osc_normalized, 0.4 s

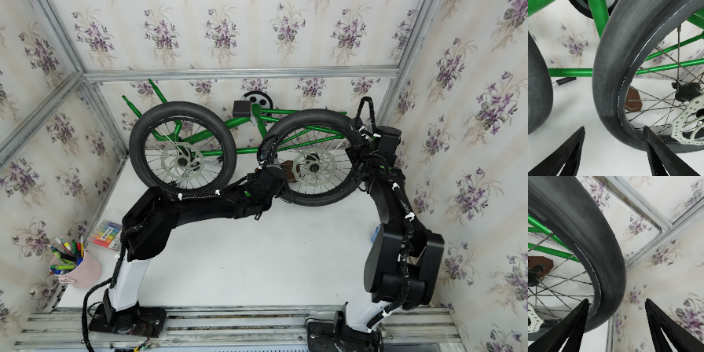R 498 -367 295, 93 -7 -35, 14 -83 53, 75. L 444 -64 182, 92 -4 -38, 2 -99 15, 75. Camera -156 -99 840, 67 5 -74, 8 -100 0

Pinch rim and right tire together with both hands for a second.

[-0.025, -0.054, -0.050, 0.115, -0.036, -0.026, -0.59, 0.024, 0.018, 0.069, 0.115, -0.022, -0.033, -0.59]
